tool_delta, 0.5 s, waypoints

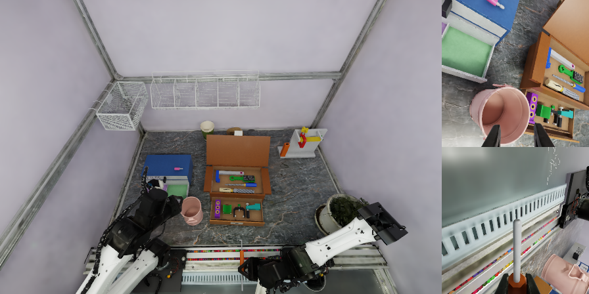R 74 819 69, -70 71 5, -71 -70 4, 14. L -178 680 281, 26 70 67, 83 -51 22, 30. Camera 888, -1 77 63, 100 1 0

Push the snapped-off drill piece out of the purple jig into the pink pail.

R500497500501500500486 L493512503504491554499
